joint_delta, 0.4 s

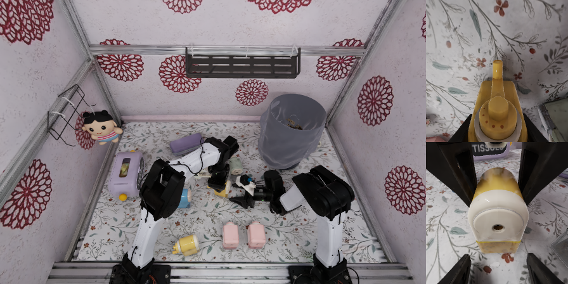R joints 24 118 35 52 -46 -22, 311 -28 21, 24 90 -36, 97 -26 -1, 64. L joints -38 125 102 -66 5 -114, 327 32 59, -2 -9 -100, 97 -25 1, 47. Camera -131 59 879, 65 0 -76, 0 -100 0

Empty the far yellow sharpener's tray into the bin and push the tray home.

R514511512504510509489 L502509489514502501489
